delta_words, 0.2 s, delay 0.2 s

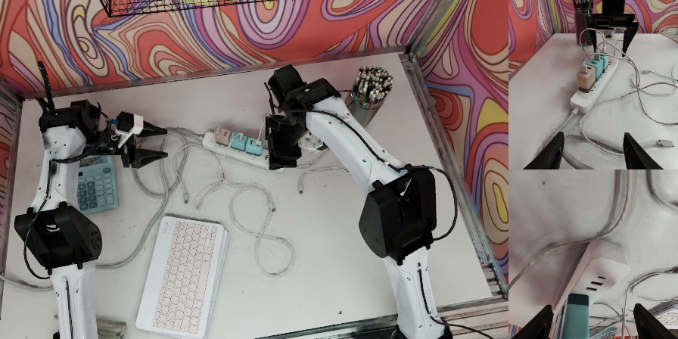R 39 730 320, -33 94 -4, 7 -2 -100, 78. L -223 706 333, 96 26 12, 13 0 -99, 57. Camera 792, 0 94 35, 100 0 0

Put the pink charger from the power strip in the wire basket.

R left 14 down 47 away 6 ccw 2 tipright 3 open 1 L up 9 near 3 tipnear 1 close 1
